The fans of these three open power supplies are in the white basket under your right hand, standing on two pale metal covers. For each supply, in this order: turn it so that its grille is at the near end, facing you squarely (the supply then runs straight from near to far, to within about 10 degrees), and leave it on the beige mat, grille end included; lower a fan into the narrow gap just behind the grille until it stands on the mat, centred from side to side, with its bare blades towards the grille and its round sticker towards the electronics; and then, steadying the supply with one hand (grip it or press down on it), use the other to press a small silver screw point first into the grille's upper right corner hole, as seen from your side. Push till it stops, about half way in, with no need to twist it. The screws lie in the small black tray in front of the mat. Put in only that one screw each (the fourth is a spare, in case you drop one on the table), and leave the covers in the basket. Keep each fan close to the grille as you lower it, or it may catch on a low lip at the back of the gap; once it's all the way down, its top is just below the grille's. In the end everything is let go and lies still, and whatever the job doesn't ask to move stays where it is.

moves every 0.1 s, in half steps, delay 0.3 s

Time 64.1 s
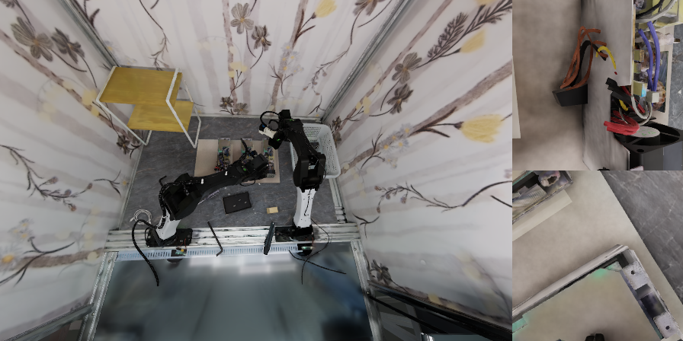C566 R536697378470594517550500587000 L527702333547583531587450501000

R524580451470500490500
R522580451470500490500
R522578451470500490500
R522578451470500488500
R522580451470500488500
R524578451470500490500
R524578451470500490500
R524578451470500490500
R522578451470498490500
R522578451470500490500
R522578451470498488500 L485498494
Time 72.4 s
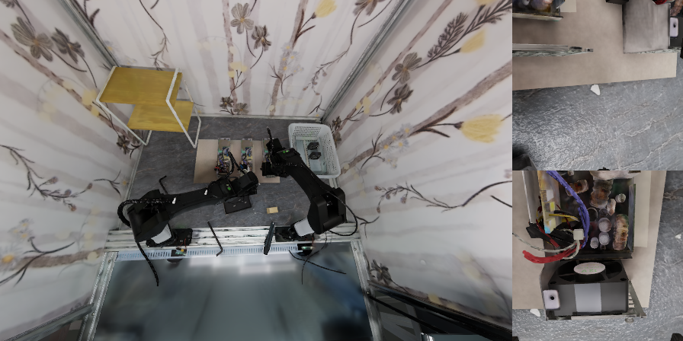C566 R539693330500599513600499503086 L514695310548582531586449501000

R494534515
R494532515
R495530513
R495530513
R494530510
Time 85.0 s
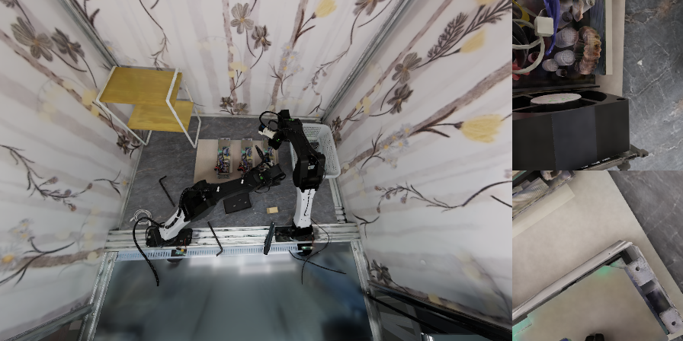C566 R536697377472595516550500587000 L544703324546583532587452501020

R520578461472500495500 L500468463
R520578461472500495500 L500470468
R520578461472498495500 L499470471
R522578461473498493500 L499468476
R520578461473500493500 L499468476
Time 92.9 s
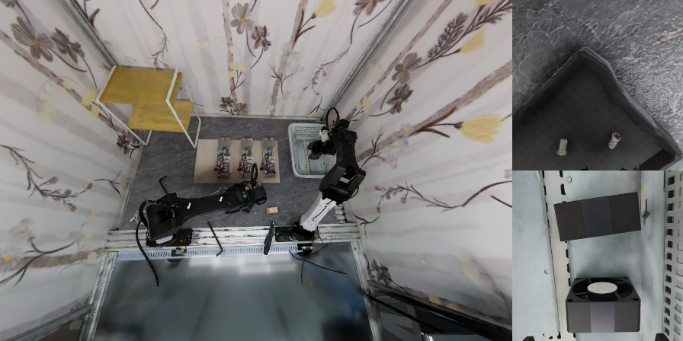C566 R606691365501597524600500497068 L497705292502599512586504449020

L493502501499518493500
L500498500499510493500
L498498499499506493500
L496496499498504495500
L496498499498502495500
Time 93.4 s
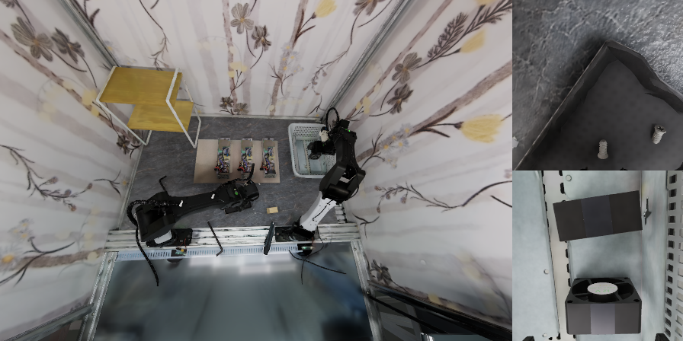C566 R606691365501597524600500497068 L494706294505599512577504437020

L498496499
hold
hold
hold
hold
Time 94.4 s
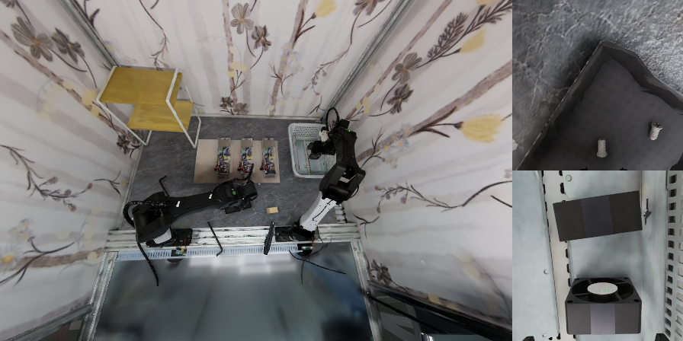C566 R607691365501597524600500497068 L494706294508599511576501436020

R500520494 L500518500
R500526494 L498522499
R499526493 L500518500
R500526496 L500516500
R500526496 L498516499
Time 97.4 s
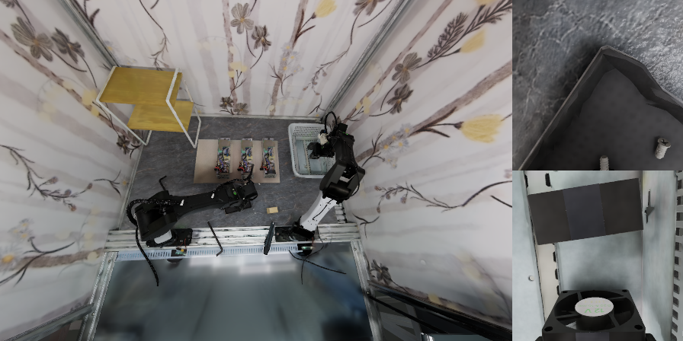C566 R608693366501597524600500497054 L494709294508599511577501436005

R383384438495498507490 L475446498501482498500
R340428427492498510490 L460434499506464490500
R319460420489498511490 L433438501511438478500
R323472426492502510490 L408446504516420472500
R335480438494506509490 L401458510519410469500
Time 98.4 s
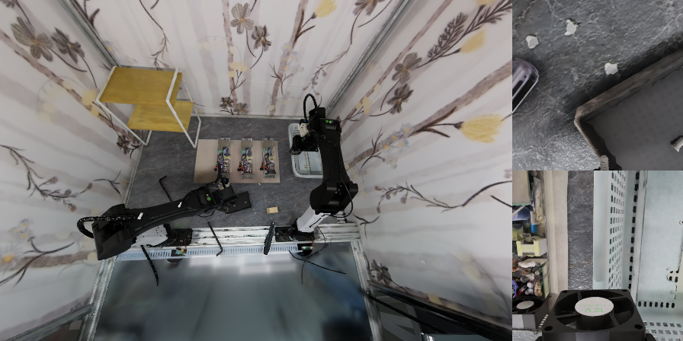C566 R560668351492598519600507505054 L472701291511597522599492485005

R350504455509512510490 L498482516510486491500
R350506459511512511490 L501482513509492493500
R373510468511512511490 L500484511509494493500
R394510479511514511490 L500484511509496495500
R426520492510514508490 L499486508508498497500
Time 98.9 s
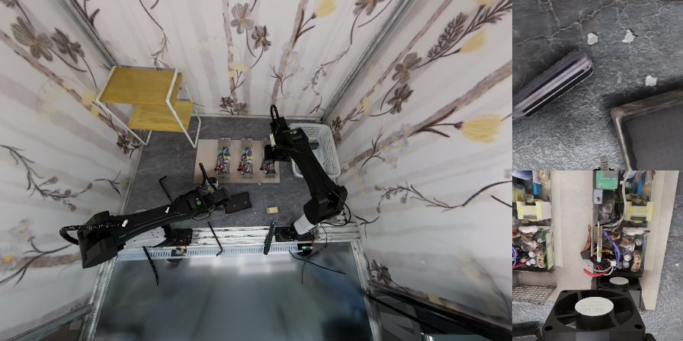C566 R527673339488598516599511508054 L469700292512595528599487502005

R444530501509514504490 L500490506
R460542508508512501490 L500496504
R468548511508510501490
R478530513508506501490
R488510514508506501490
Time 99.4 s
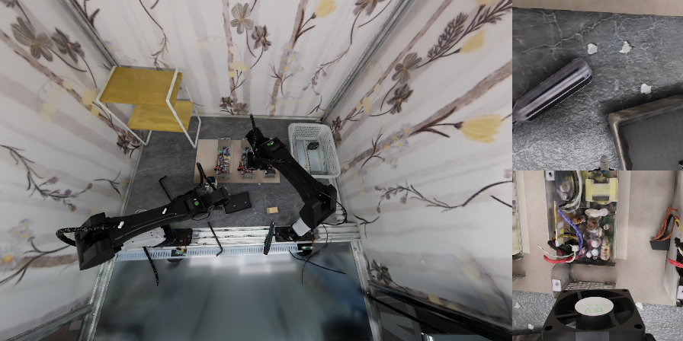C566 R511679333484597518599515506054 L469698294513594532599485504005

R490494515510504502490
R493492512508504501490
R494494509506502500490
R495494507
R496494505
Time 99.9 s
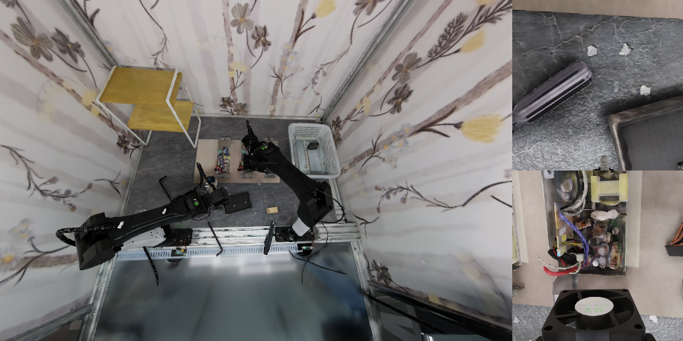C566 R508683334484597520599515504054 L469698294513594532599485504005

R497496503
R499496504
R499496502
hold
hold
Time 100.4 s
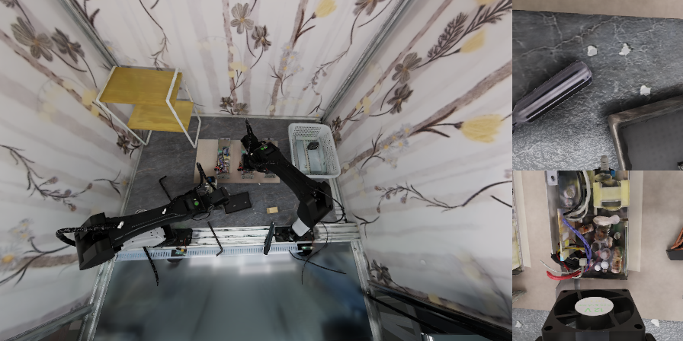C566 R508683335485596521599515503054 L469698294513594532599485504005

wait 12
R501502498
R500508496
R500512496
R499518491
R503522488
R503522488
R501518487
R501516487
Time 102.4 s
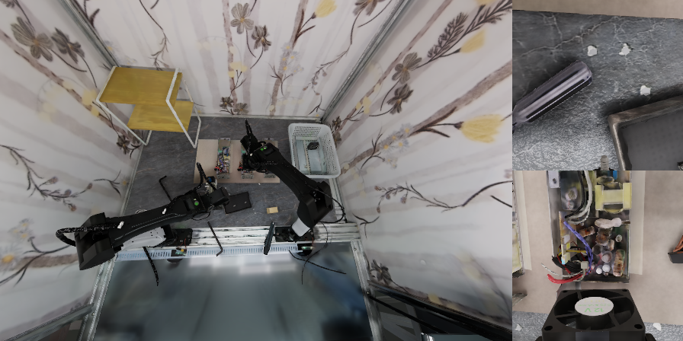C566 R508685334485596522599515504054 L469698294513594532599485504005

R501514487
R501514487
R500514489
R503514488
R503516488504500500490
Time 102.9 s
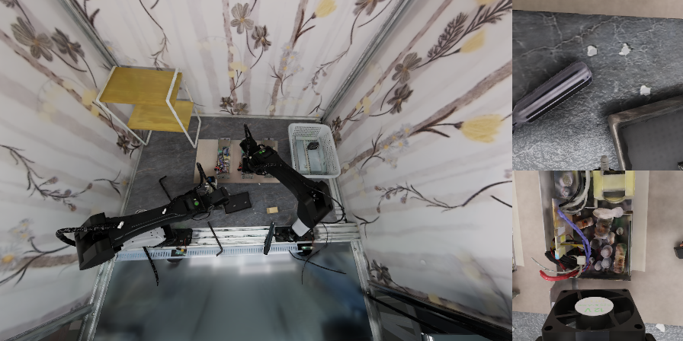C566 R507688333485597521599515504054 L469698294513594532599485503005

R504516489
R504514491
R502514494
R503516497
R504518495
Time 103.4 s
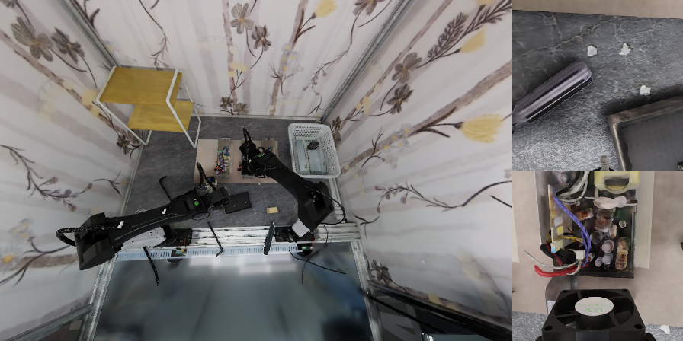C566 R507691331484596522599515505054 L469698294513594532599485503005

R504520495
R504520495
R504520495
R506522496
R506524496
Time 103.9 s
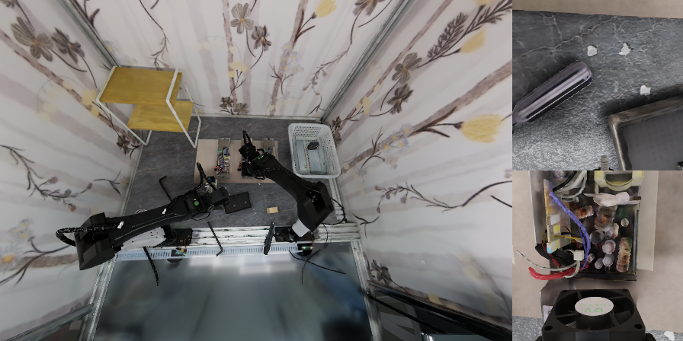C566 R506694331484596523599515505054 L469698294513594532599485503005

R506524496
R504524500
R504524501
R504522500
R508522497
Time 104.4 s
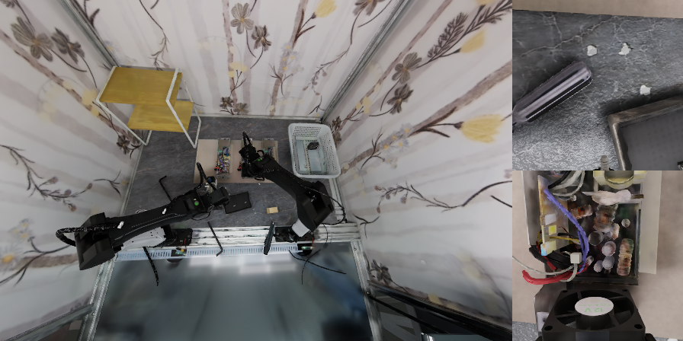C566 R506696331483596523599516505054 L469698294513594532599485503005

R509524495495502496490
R510524496495502496490
R511524494495502496490
R509522495495502496490
R506516496
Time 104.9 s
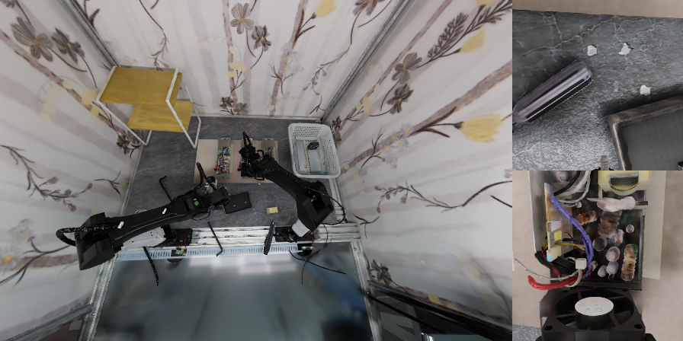C566 R506696331482595525598517505054 L469698294513594532599485503005

R503508497
R504506495
R504504495
R504504495
R504504495
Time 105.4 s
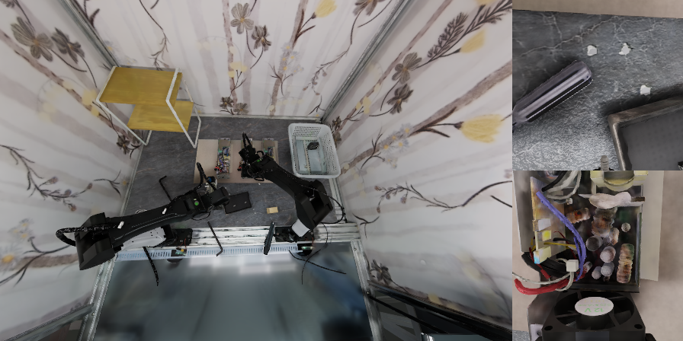C566 R507698331484596524599516504054 L469698294513594532599485503005

R502504494
R502504494
R502504494
R502504494
R502504494
R502504494
R502504494
R502504494
R502504494
R502504494
R504504495
R504504495
R502504494
R503496497
R504488500
R506492500
R509494499
R507500499
R505506498
R505506498
R505504498
R506506496
R506506496
R506506496
R506506496
hold
R499494502
R499494502
R499494502
R499494502
R499494502
R499494502
R499494502
R499494502
R499494502
R499496502
R499496502
R499494502
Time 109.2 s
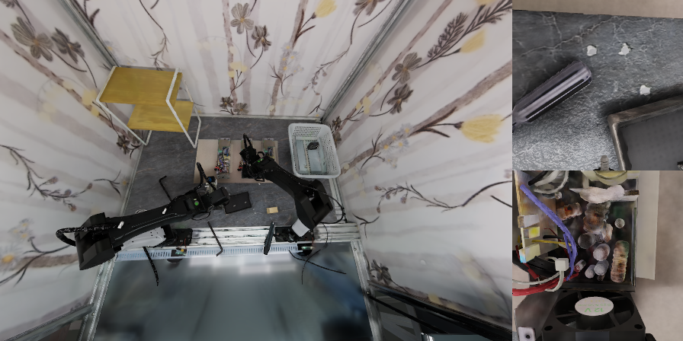C566 R507700331484596523599516504054 L469698294513594532599485503005

R499496502
R499496502
R499496502
R499496502
R497496501
R497496501
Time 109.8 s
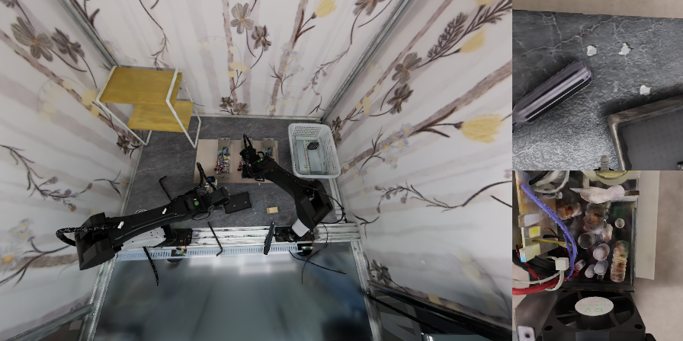C566 R507699330484596523599515504054 L469698294513594532599485503005

R495498502
R494498504
R494500504
R494500504
R496500505
R496500505
R496500505
R496500505
R496500505
R496500505
R497500503
R497500503
R497500503
R497500503
R497500503
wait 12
R495498502
R493498501
R493500501
R495498502
hold
hold
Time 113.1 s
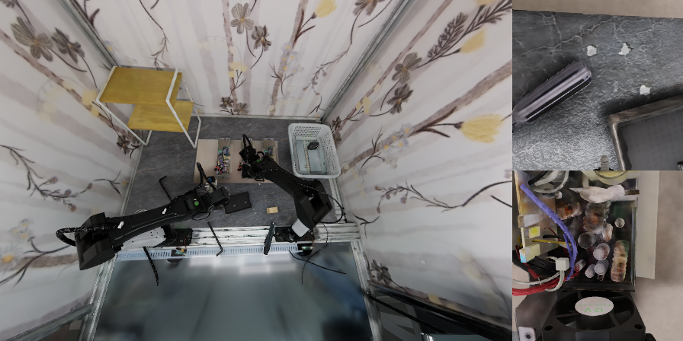C566 R507699330485596523599515504054 L469698294513594532599485503005

R501500503500500500514
R503500503502500501508
R504500501502500501505
hold
R504474501
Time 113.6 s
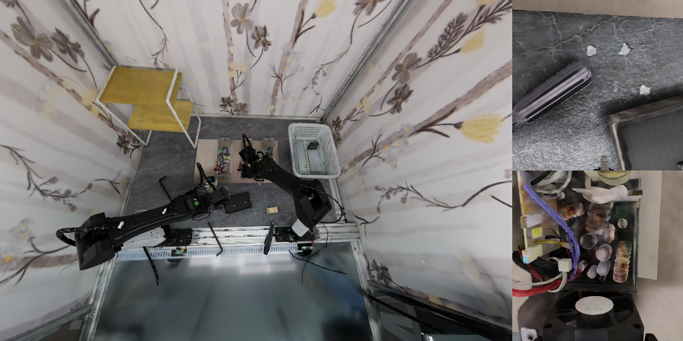C566 R507700331485596522599515504064 L469698294513594532599485503005

R504448500
R504428512504490501495
R505420524507480503495
R509442551517452505485
R511464574526430506487
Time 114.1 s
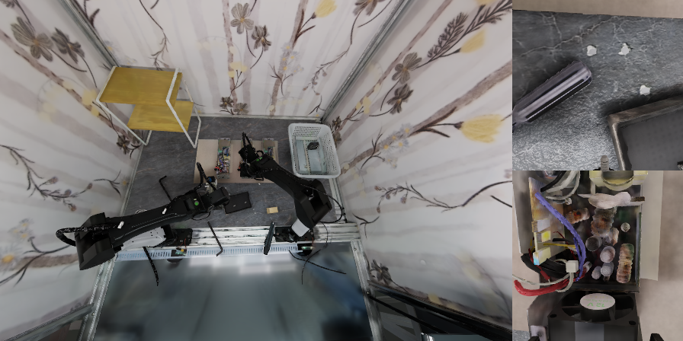C566 R505695332484596524599516504060 L469698294513594532599485503005

R509484594531412508480
R495490608538400513487
R481496615542392515481
R476494613543388517487
R475486611545388518482 L534500512
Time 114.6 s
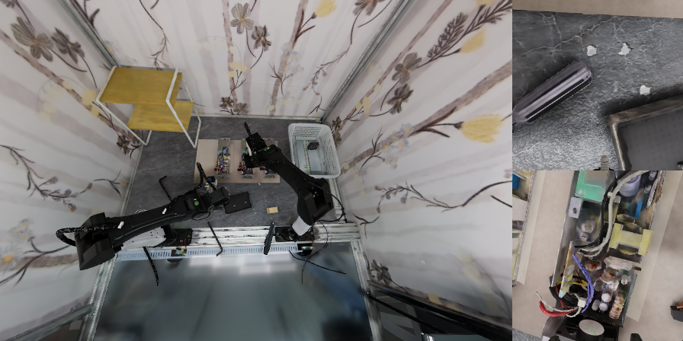C566 R508689346471592527590517539033 L469698294513594532599485503005

R474484606546388521488 L568500525
R480488581540398518485 L610500542
R486498550533408515491 L633500549
R491516516518434509500 L646498550
R494528498508456507500 L646498550
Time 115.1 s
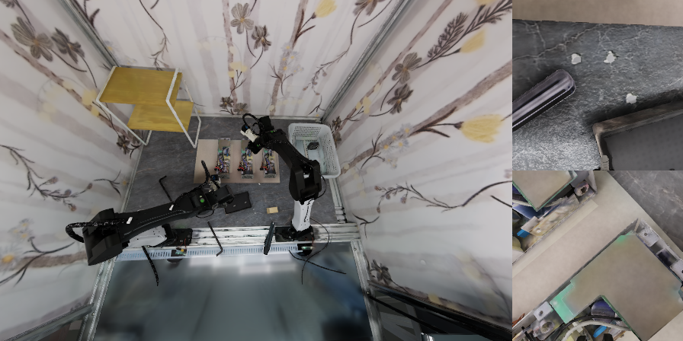C566 R505690372448582524550507586001 L477699298511594531599487504005

R498538484500476506500 L625500544
R504540484496486505500 L602504537
R509540482495492502500 L560508528499496504500
R514546482491496501500 L533510524498496506500
R521558474485498494500 L507512525497496507500
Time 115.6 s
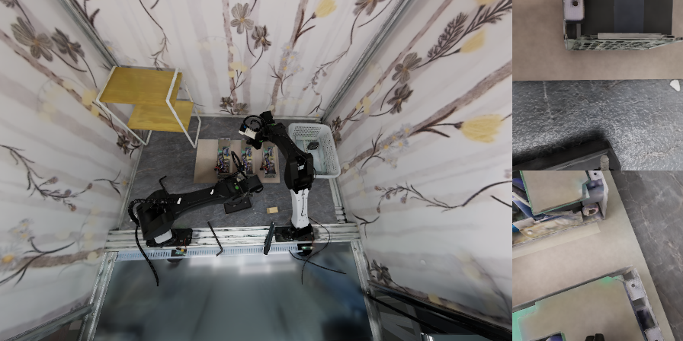C566 R503695376441579515526500597000 L507698310516593533598482503005

R525568469480500490500 L501514530497498507500
R533584461474502485500 L492514536498498506500
R540600456469502481500 L487516538498500506500
R538598455469502481500 L490512520498502506500
R538598455471502482500 L495510507496504505500
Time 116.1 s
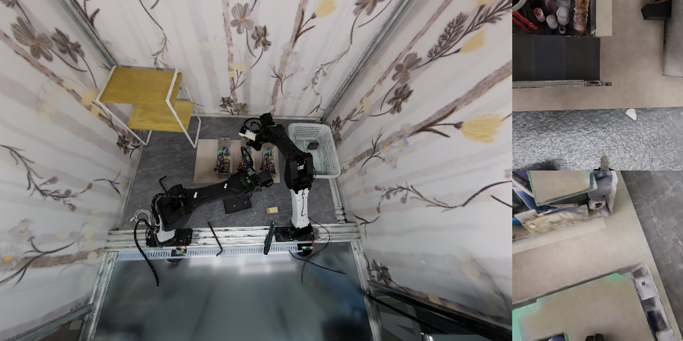C566 R503697375441579514525501597000 L513699317515593533598483505005

R538596455471502482500 L500508496497504503500
R538596455469502481500 L499508493
R538598455469502481500 L498508495
R538596455469502481500 L496508494
R538596455471502482500 L498508495
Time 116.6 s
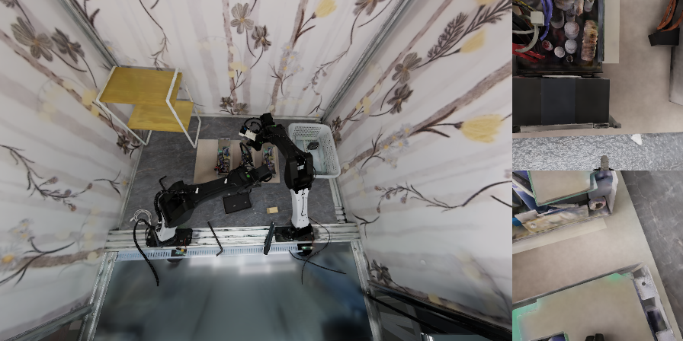C566 R503697375440579514524501597000 L512699321514593533598483505005

R537596457471502480500 L498506495
R537596457471502480500 L499504497
R538598455469502481500
R538596455469504481500
R538596455470502479500
